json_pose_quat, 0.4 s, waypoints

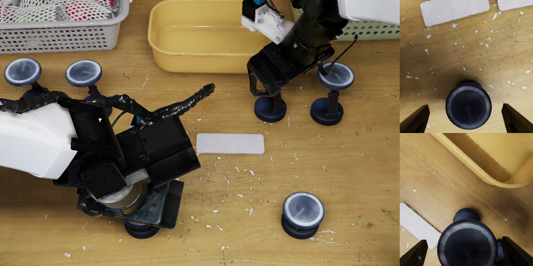R 375 -137 92, 28 25 -93, 65 -76 -1, 88. L 150 82 61, 40 -5 -91, -21 -98 -3, 86. Camera -258 -1 726, 63 -1 -78, -1 -100 0
{"right": {"position": [0.375, -0.137, 0.092], "rotation": [0.072, -0.920, -0.340, -0.178], "gripper": 0.088}, "left": {"position": [0.150, 0.082, 0.061], "rotation": [0.006, 0.973, -0.105, 0.206], "gripper": 0.086}}

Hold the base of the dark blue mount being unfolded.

{"right": {"position": [0.381, -0.134, 0.095], "rotation": [0.072, -0.918, -0.340, -0.192], "gripper": 0.089}, "left": {"position": [0.151, 0.079, 0.035], "rotation": [0.011, 0.973, -0.101, 0.210], "gripper": 0.088}}
